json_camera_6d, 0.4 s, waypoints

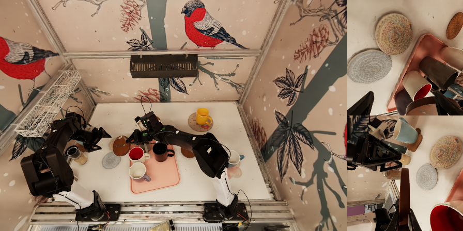R -233 137 809, -89 33 30, 40 29 87, 12. L -377 148 846, 48 39 79, 67 -74 -4, 81. Camera 877, -1 -65 -76
{"right": {"position": [-0.233, 0.137, 0.809], "rotation": [-0.204, -0.895, 0.397, 0.398, 0.295, 0.869], "gripper": 0.012}, "left": {"position": [-0.377, 0.148, 0.846], "rotation": [-0.570, -0.547, 0.613, 0.670, -0.741, -0.038], "gripper": 0.081}}

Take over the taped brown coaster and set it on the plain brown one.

{"right": {"position": [-0.172, 0.114, 0.806], "rotation": [-0.189, -0.876, 0.444, 0.414, 0.339, 0.845], "gripper": 0.009}, "left": {"position": [-0.356, 0.117, 0.876], "rotation": [-0.420, -0.722, 0.550, 0.772, -0.603, -0.202], "gripper": 0.068}}
